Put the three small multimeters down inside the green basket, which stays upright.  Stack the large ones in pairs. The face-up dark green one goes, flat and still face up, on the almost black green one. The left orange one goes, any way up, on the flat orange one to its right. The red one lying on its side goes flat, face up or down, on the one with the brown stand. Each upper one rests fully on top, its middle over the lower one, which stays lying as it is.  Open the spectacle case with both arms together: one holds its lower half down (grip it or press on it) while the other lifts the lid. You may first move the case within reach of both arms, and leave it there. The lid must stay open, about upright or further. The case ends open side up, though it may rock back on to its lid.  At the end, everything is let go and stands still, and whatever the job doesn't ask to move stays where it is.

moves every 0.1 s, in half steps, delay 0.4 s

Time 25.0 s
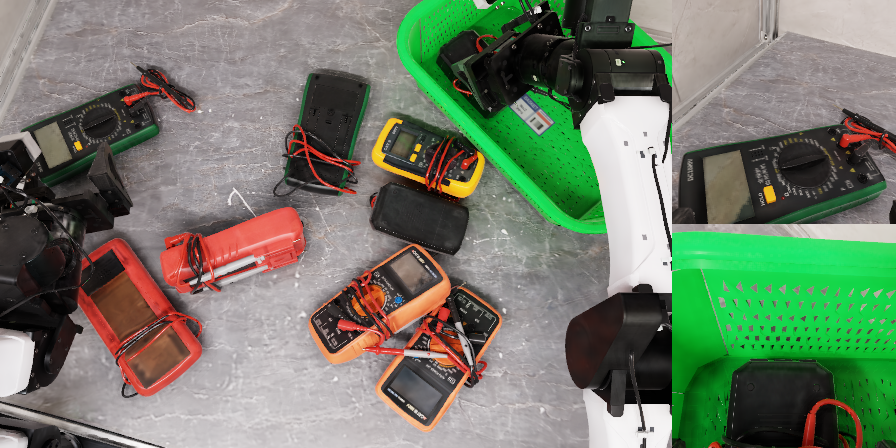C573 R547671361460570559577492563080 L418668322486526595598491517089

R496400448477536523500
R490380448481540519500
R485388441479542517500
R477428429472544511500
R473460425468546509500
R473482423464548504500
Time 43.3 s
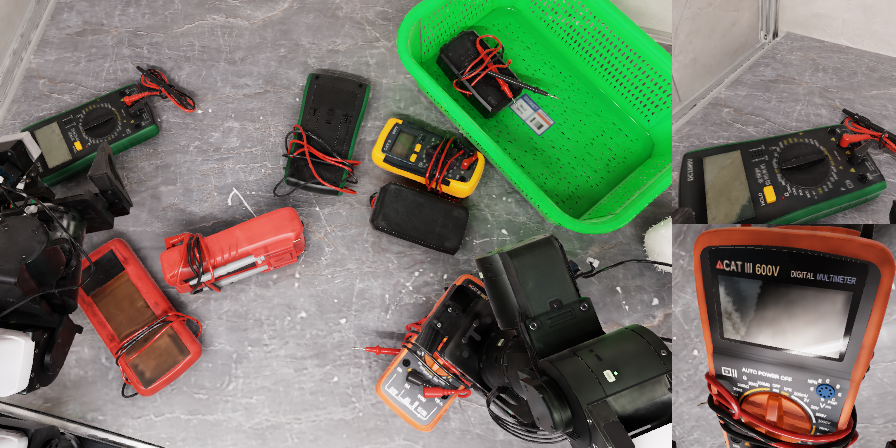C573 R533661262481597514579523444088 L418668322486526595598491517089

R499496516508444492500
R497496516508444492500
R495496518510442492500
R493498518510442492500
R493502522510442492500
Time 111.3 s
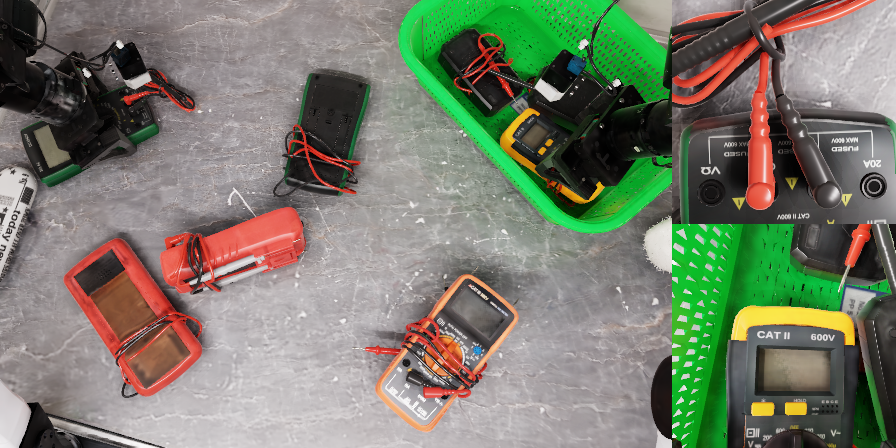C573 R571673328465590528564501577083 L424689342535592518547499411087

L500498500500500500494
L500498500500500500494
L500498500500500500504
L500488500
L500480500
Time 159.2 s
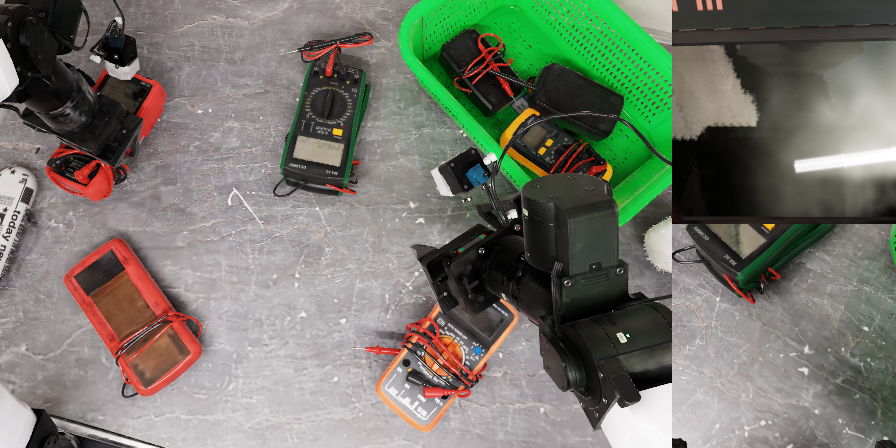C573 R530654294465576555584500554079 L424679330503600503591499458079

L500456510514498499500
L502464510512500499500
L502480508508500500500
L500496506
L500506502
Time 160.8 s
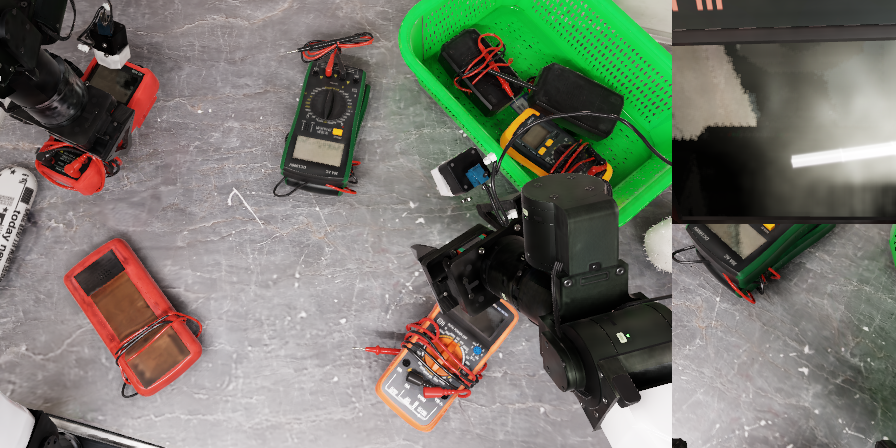C573 R530654294465576555584500554079 L424672330503600508591500458079

L498506496
L509506468496484500500
L519504441494468500500
L519498443496472500500
L525476439502466498500
L527464443506458498500
L520470453506464498500
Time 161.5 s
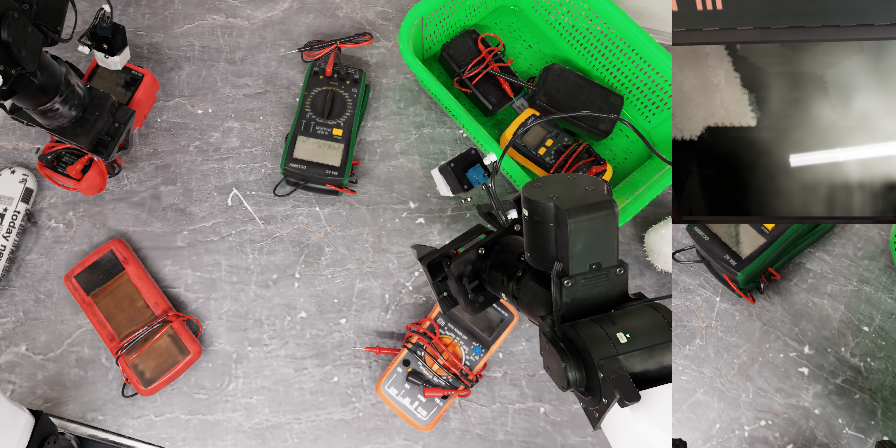C573 R530654294465576555584500554079 L424675328503600506592500461079

L523476443502460498500
L523482435500456500500
L519486443500464500500
L519482439500460500500
L519482435502454500500
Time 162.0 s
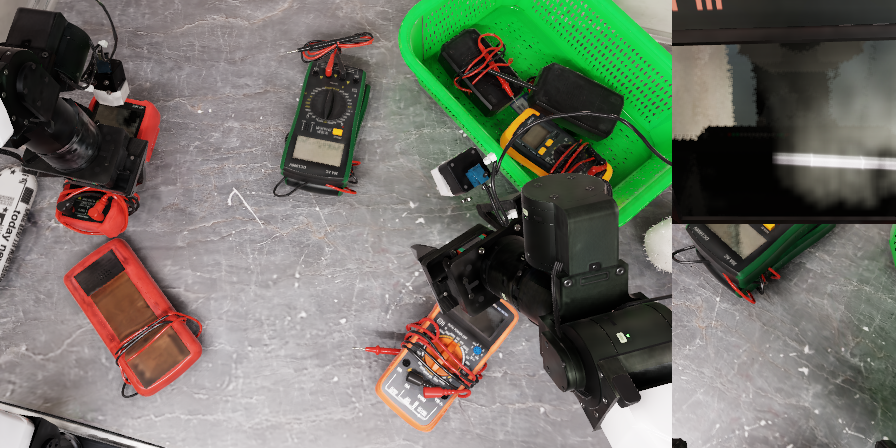C573 R530654294465576555584500554079 L429674316502600504598499481079

L520486417500448502500
L520486411498444502500
L518486413498440502500
L512488412498438504500
L508492408496438506500
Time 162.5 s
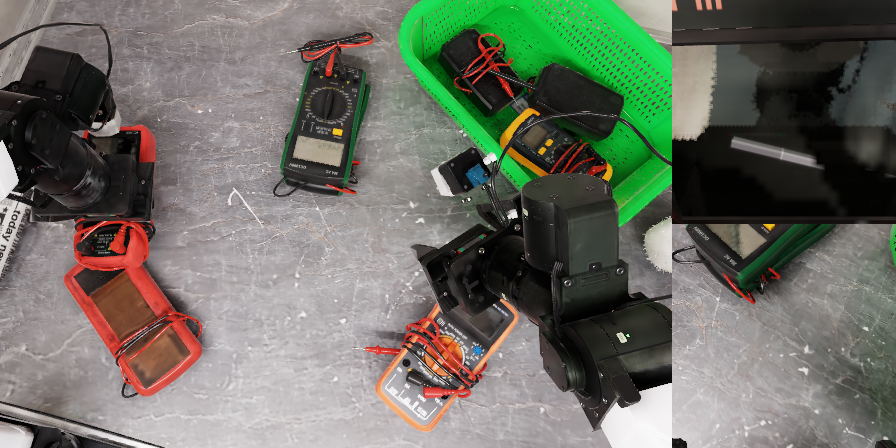C573 R530654294465576555584500554079 L434673303502600504600498504079

L506492412496440506500
L497494434496452506500
L494498444496458506500
L492502450496462508500
L494504448496468508500
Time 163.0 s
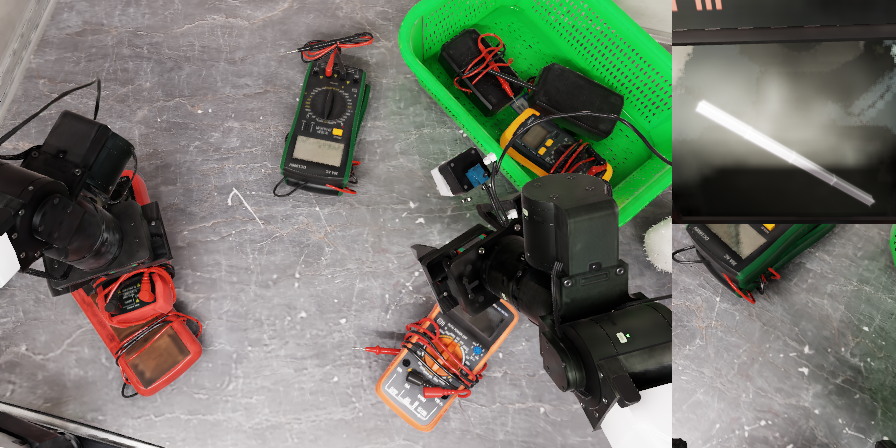C573 R530654294465576555584500554079 L439671287501600504594497535079

L494502456498472508500
L489508470498480508500
L487512479498486508500
L485518485498492508500
L487518487498494508500
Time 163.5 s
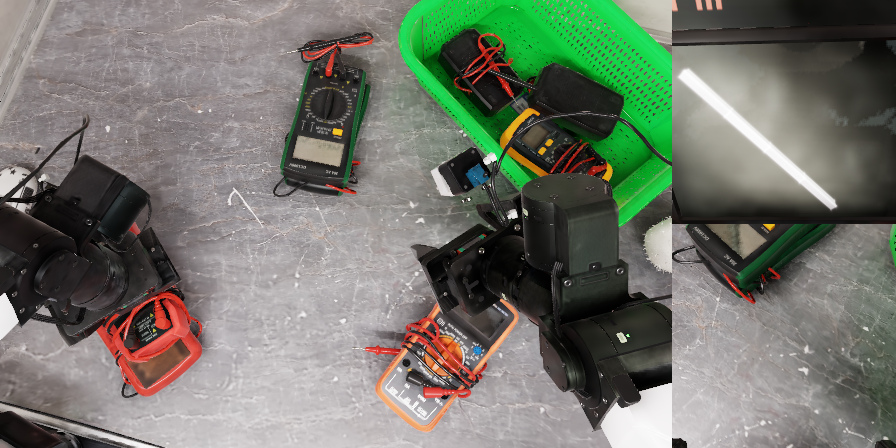C573 R530654294465576555584500554079 L442672278501600504583497555079

L488518491500496506500
L490516494502498506500
L490512496500500506500
L490506496500500506500
L490502496500500506500
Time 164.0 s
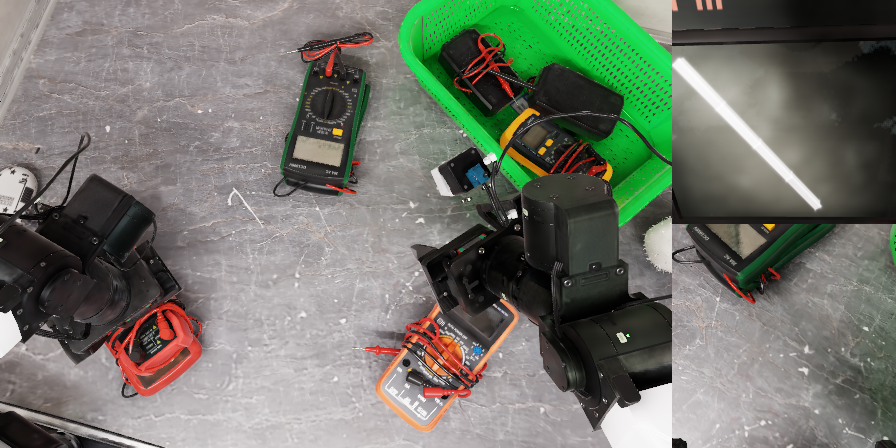C573 R530654294465576555584500554079 L441674275500600502579499562079

L490502494500500508500
L488502493500500508500
L488502493498500508500
L488502493498500506500
L492502494
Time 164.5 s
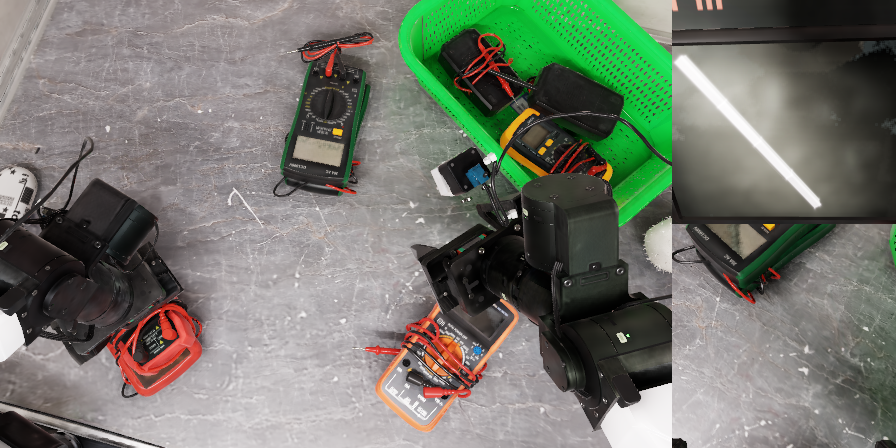C573 R530654294465576555584500554079 L442676275500600503578498562079

L494502494
L496500494
L498500496
hold
hold
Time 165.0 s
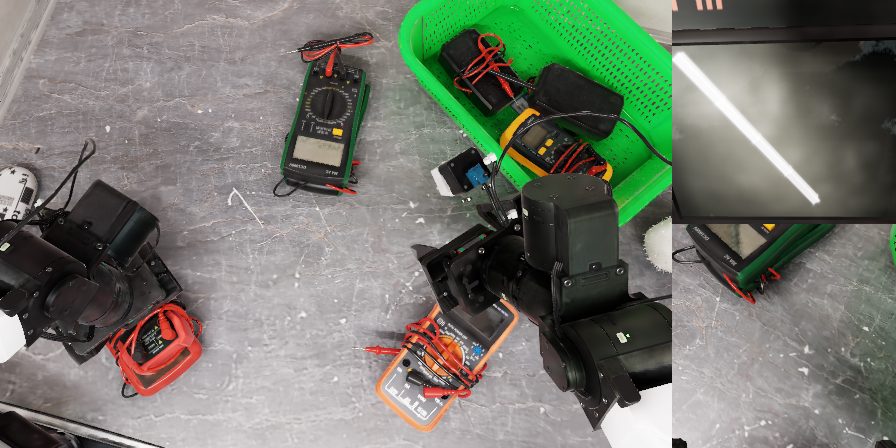C573 R530654294465576555584500554079 L441676275499600503578499562079

L500498500500500500514
L500498500500500500510
L500500500500500500508
hold
hold
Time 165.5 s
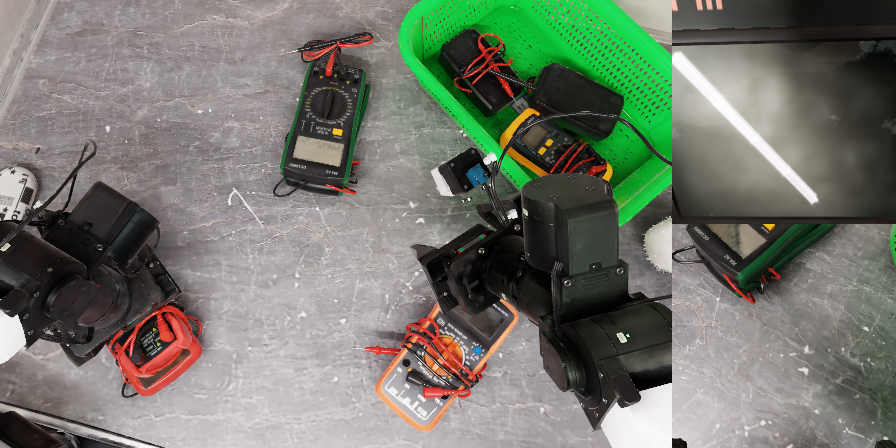C573 R530654294465576555584500554079 L440676274497600503578500562079

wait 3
L502484500
L502470500
L502454500
L502446500
L500438496
L498434494
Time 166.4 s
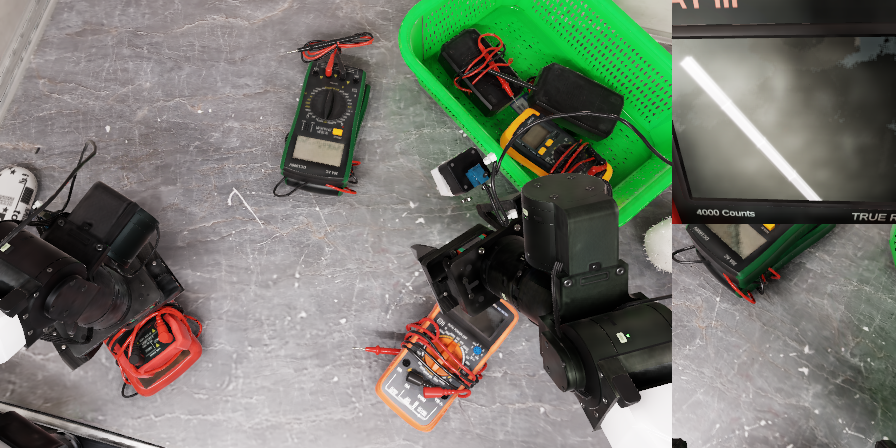C573 R530654294465576555584500554079 L440676274497600502578501562087

L496454492
L494476490
L495496488
L496498492
hold
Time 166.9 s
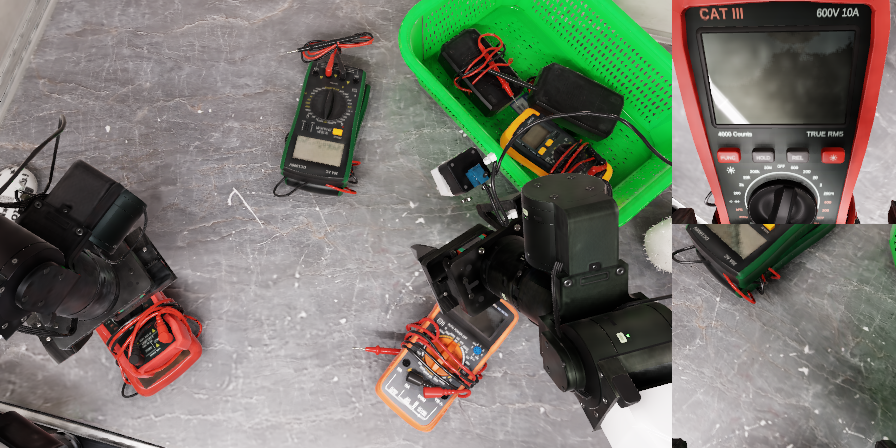C573 R530654294465576555584500554079 L441664276498600505578498562087

hold
hold
hold
hold
hold
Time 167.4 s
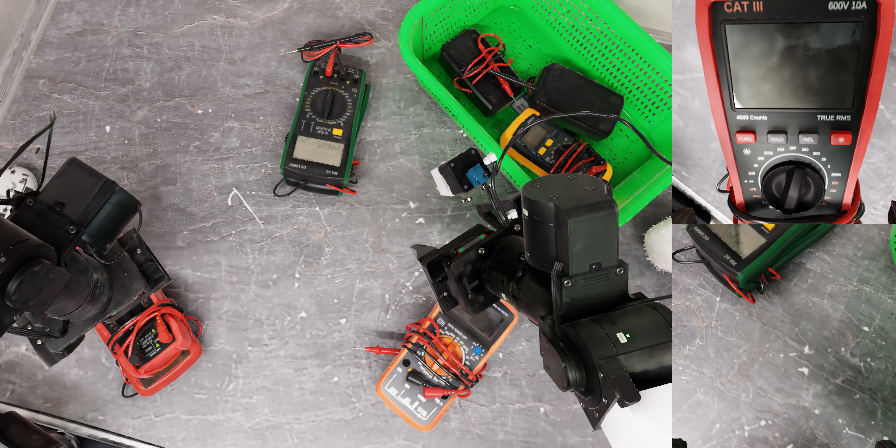C573 R530654294465576555584500554079 L440663274497600503578501562087

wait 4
L477496519500512500500
L454490536498524500500
L456490534498524500500
L452492536496534500500
L448496538494544500500
L457498530494536500500
L452496536496540500495
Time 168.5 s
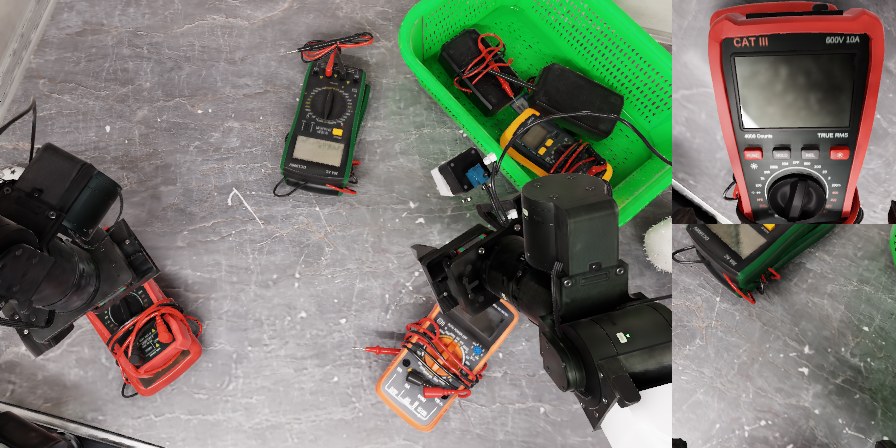C573 R530654294465576555584500554079 L436661278498600504579500561087

L450496538496546500495
L458496534496538500500
L452496538496540500500
L448496540496544500500
L456498534496536498500
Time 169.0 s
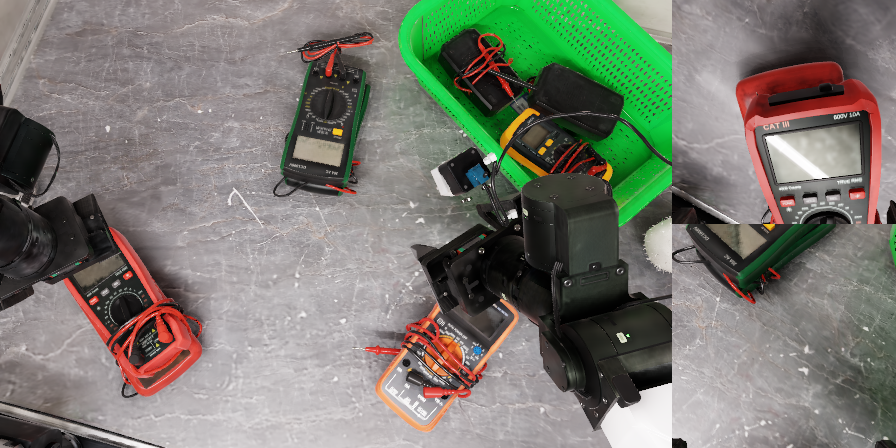C573 R530654294465576555584500554079 L427658285498600503589500546085

L452498538496538498500
L450496542496544498500
L458498536496536498500
L450498538496538498494
L446498540496542498494
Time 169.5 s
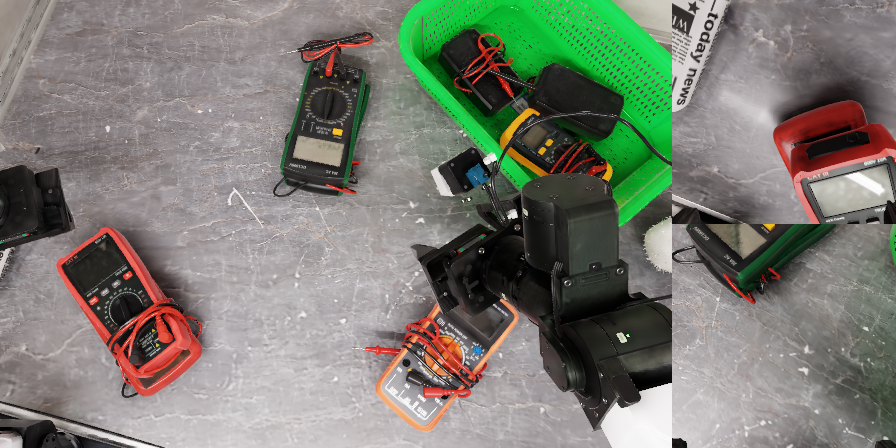C573 R530654294465576555584500554079 L416656292498600503596501529084

L454498536496534498500
L454500536498534498500
L461502532496534498500
L458500534496534498500
L469506525496524498500
